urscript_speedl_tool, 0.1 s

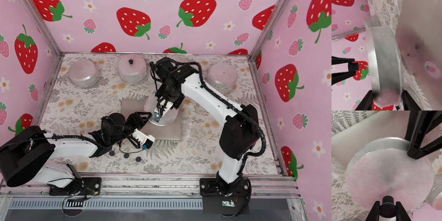R 10 723 450, -20 96 18, -85 -26 45, 23. L -68 770 410, 68 33 65, -42 91 -3, 41. Camera 891, 1 87 50, 100 -2 0

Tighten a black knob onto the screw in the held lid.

speedl(in_tool([0.000, 0.000, 0.000, 0.00, 0.00, 0.00]), a=5) # right
rq_move(221) # right
speedl(in_tool([0.000, -0.003, 0.000, 0.00, 0.00, 0.00]), a=5) # left
rq_move(173) # left
